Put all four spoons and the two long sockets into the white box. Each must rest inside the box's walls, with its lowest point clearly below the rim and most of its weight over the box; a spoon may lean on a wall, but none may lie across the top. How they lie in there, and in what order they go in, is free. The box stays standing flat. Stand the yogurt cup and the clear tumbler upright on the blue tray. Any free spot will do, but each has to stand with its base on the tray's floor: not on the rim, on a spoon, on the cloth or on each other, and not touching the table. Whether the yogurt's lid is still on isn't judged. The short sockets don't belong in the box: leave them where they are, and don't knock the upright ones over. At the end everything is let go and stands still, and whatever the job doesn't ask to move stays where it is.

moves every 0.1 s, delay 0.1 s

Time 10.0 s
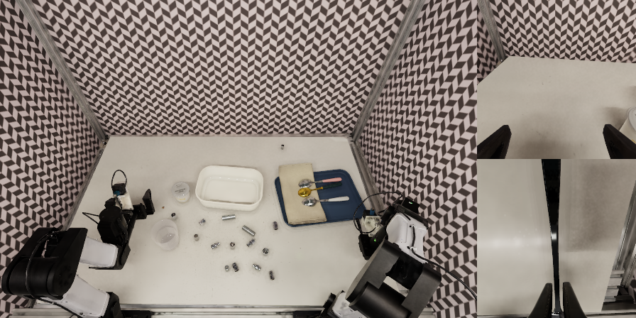C550 R600699320502600504600498496009 L410688376495521598600497506090

R448460517495470503493
R427480526493471504493
R424490529493477503493
R428497533495486502493
R432502537496491501493
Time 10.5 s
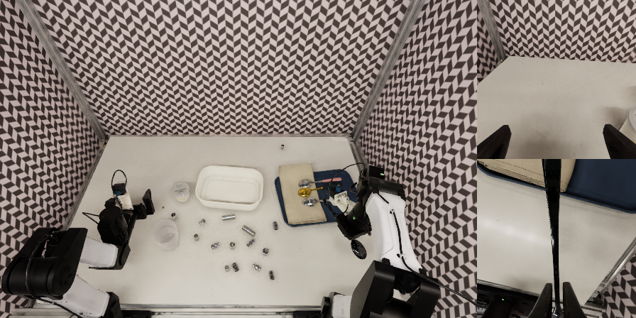C550 R578684332501600505593498537009 L410688376495521598600497506090

R433505540497491500493
R433505543498490499493
R432505545499488499493
R432505546499487499493
R432506545499485498493
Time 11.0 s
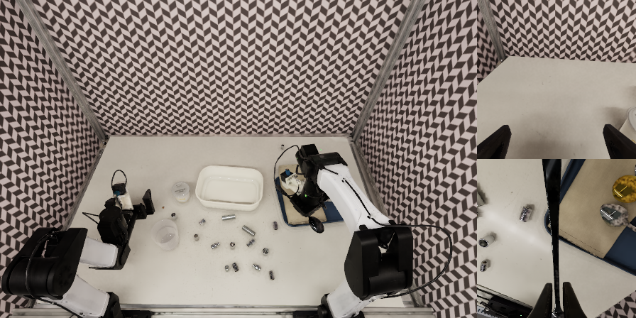C550 R548683351499600503582500558009 L410688376495521598600497506090

R433507544498484498493
R433508542498483498493
R434509540498482497493
R434511538498481497493
R434513537499480497492
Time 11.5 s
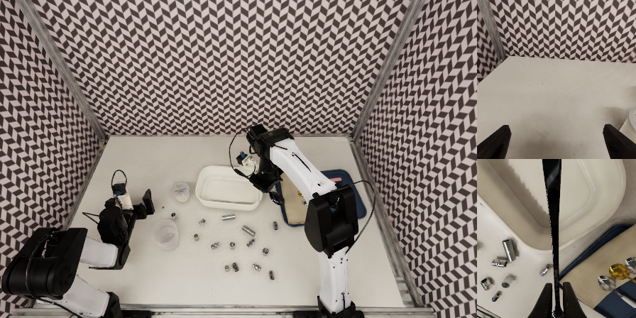C550 R515682374496600506563498577009 L410688376495521598600497506090

R444533530500482497493
R456553522500484497493
R479568506495489494493
R490570506495494494493
R496561506496497495493
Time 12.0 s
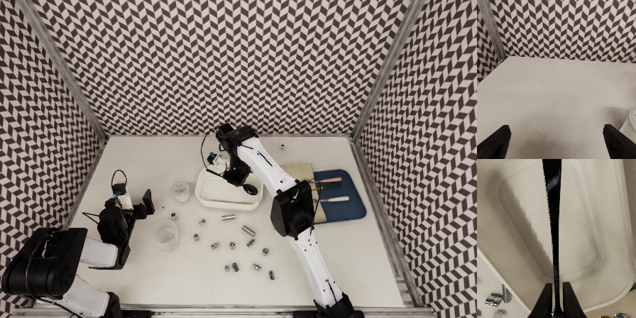C550 R498695383496600505548498588009 L410688376495521598600497506090

R498554505496499496493
R498539504497499497493
R499529502498499497493
R500522501499499497493
R500519501
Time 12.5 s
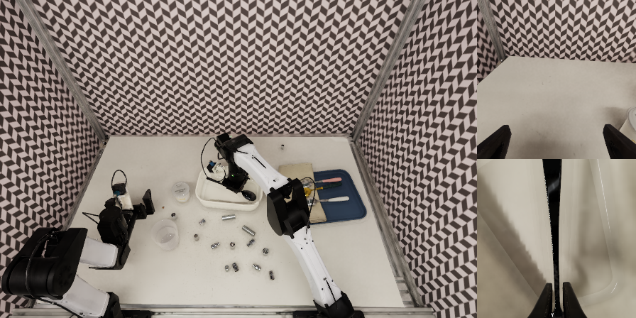C550 R498704384497600503547499588009 L410688376495521598600497506090

R501519500499500497520
R502519499498500497520
R501517498498500497515
R501514499498500498500
R501509499
